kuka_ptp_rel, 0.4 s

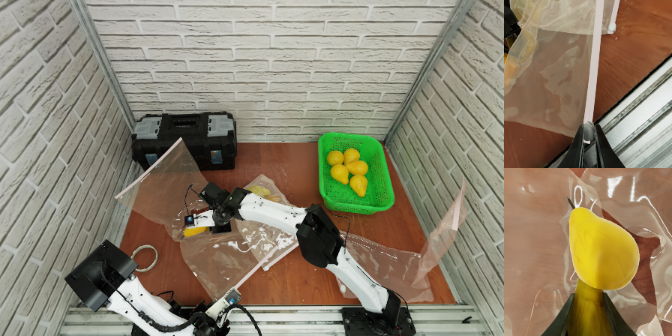R joints 58 144 126 -46 -5 -45, 298 203 37, 14 41 -90, 95 20 24, 30. L joints -124 70 27 -60 -42 -82, 37 158 54, 65 -23 -72, -61 -72 -33, 13. Camera -127 67 883, 63 -1 -78, -1 -100 0

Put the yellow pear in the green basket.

R: PTP_REL {A1 -2.14, A2 -1.34, A3 -1.74, A4 0.23, A5 -0.92, A6 -1.90}
R: GRIP(28.7)
L: PTP_REL {A1 0.10, A2 0.04, A3 0.00, A4 0.14, A5 -0.01, A6 0.19}
L: GRIP(9.4)
